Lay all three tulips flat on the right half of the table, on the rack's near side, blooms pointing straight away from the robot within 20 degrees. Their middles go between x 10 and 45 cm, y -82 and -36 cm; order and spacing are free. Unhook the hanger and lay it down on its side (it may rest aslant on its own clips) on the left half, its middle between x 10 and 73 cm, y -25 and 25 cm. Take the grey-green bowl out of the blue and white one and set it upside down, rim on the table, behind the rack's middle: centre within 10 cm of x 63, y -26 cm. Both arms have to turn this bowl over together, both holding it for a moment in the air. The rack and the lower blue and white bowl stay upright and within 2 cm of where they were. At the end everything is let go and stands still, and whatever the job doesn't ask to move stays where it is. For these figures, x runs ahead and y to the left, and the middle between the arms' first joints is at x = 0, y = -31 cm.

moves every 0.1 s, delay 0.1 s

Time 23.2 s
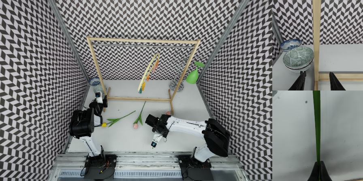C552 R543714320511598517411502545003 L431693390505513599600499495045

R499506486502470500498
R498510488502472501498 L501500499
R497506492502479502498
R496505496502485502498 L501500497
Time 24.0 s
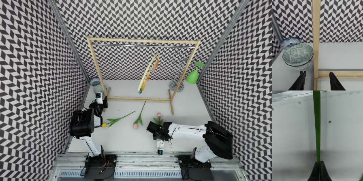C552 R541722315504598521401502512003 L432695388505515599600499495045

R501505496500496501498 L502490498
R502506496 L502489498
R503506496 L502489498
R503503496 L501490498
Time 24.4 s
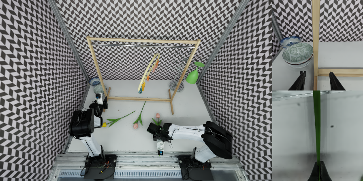C552 R541724316503597522400501509003 L432695388505516599600499495045

R503500497 L501490499
R503498496500499499534 L501489500
R504498496500499499534 L501489500
R505498496499499499522 L501489500
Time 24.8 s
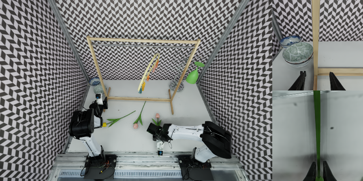C552 R541725316502597523400500509036 L432695388505515599600499495045

R505498495 L500490500
R504498496 L500493500
R504498497 L500497500
R502497498
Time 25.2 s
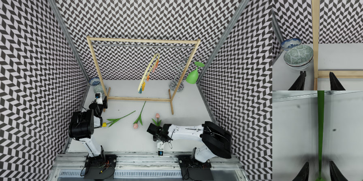C552 R542725315503597522400501509036 L432693388505513599600499495045

R502497498
R501498498
hold
hold
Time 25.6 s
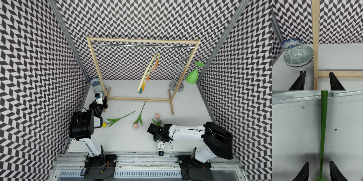C552 R542724315503597522400501508036 L432693388505513599600499495045

hold
hold
R499495500
R499490500
R498478502
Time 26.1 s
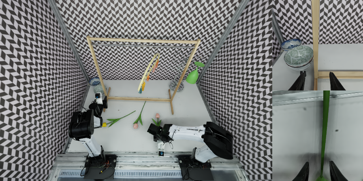C552 R543724314504598522400502508036 L432692388505513599600499495045

R495468504
R486467513501503502513
R482472518500504502513
R478483526499506502516
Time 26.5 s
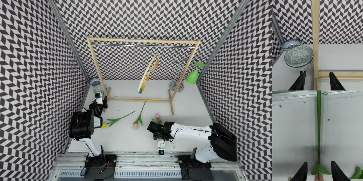C552 R539714316501597523400499508048 L432692388505513599600499495045

R476493531498508502510
R474498535498509502505
R471497536499509503500
R469496537499508504500
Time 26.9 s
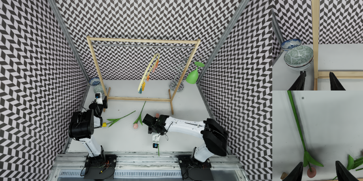C552 R531712326501598521401497515057 L432692388505513599600499495045

R470495537499509504500
R471497538499509504500
R472497538499510504500
R472498537499510503500
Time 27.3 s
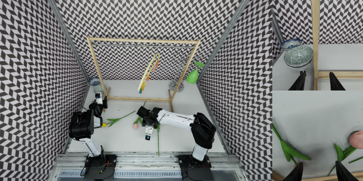C552 R521711337498598521403493521057 L432692388505513599600499495045

R474498535499509503500
R477500531498509503500
R483501526498508502500
R486502522498507502500
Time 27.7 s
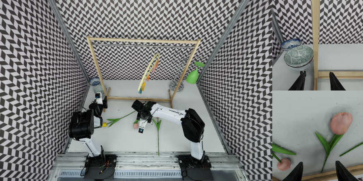C552 R512709347496598522404490527057 L432692388505513599600499495045

R489503518498507501500
R492503515498506501500
R493504514499506501500
R495504513499505501500
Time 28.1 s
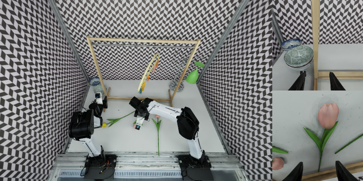C552 R509709350495598521405489530057 L432692388505513599600499495045

R494504513499505501500
R493504514499505502500
R493504515499505502500
R495504513499505501500
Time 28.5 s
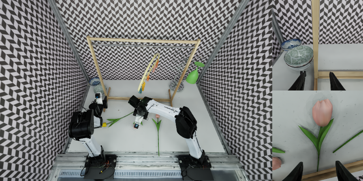C552 R507708352495598521406488532057 L432692388505513599600499495045

R496505511500504501500
R498505509500504501500
R499505508500504501500
R499505508500504501500
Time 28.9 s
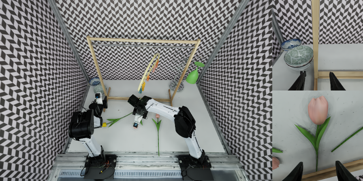C552 R506708353495598521406488533057 L432692388505513599600499495045

R499505508500503501500
R498504508
R498502506
R497500504
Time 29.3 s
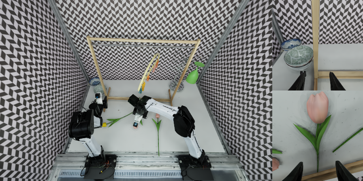C552 R507710355496598520407489535057 L432692388505513599600499495045

R497499502
R498499501
hold
hold
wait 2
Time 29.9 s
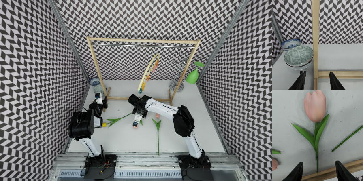C552 R506709355495598520407488535057 L432692388505513599600499495045

hold
L500501505
L500501511
L499501523
L498498535501499500500
L498497539501499500495
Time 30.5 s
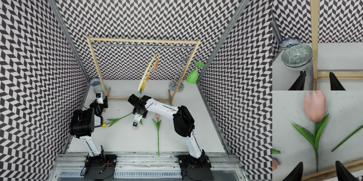C552 R506709355495598520407488535057 L432694393505513599600499495045

L498501536499499500495
R498502494 L498503527499499500495
R495504489 L498503520498499500495
R490509477 L499502512498499500495
